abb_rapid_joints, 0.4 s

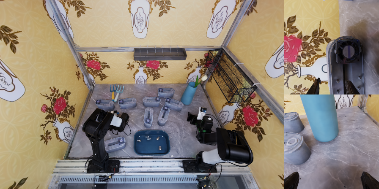R joints -11 83 10 52 -6 5, 337 -351 80, 93 -7 -36, -12 -98 -12, 92. L joints -22 108 40 -21 -79 0, 291 369 66, 36 92 -18, -6 -17 -98, 38. Camera -135 48 886, 64 1 -76, 0 -100 -1
T_ROB_R: MoveAbsJ [-10.8,83.1,9.8,51.6,-6.2,5.4], vmax, fine, tool0;
T_ROB_R: g_MoveTo 91.6;
T_ROB_L: MoveAbsJ [-21.5,108.3,39.6,-21.4,-79.2,-0.1], vmax, fine, tool0;
T_ROB_L: g_MoveTo 38.5;

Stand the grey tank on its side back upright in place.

T_ROB_L: MoveAbsJ [-19.9,112.8,39.5,-17.6,-82.1,-1.0], vmax, fine, tool0;
T_ROB_L: g_MoveTo 38.1;
